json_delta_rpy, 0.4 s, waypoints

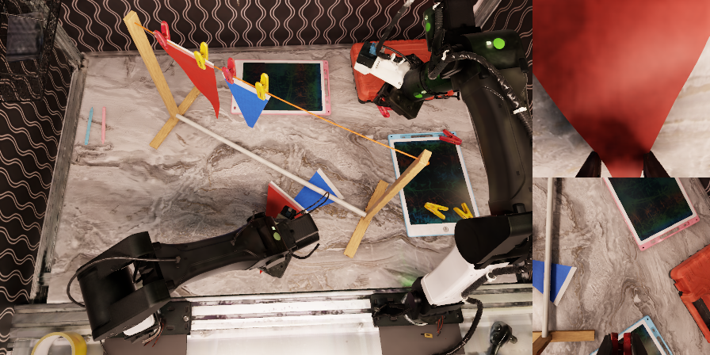R 392 -213 264, 32 33 -89, 85 -52 11, 15. L 124 30 21, 5 1 -100, -51 -86 -4, 32. Camera -7 29 866, 37 -1 -93, -4 -100 -1

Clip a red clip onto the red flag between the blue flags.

{"right": {"position": {"x": -8.0, "y": 50.4, "z": 70.0}, "rotation": {"roll": 11.6, "pitch": -9.2, "yaw": -1.6}, "grip": 0.00}, "left": {"position": {"x": -2.8, "y": -19.9, "z": 24.0}, "rotation": {"roll": -11.9, "pitch": -10.2, "yaw": 3.5}, "grip": 0.18}}
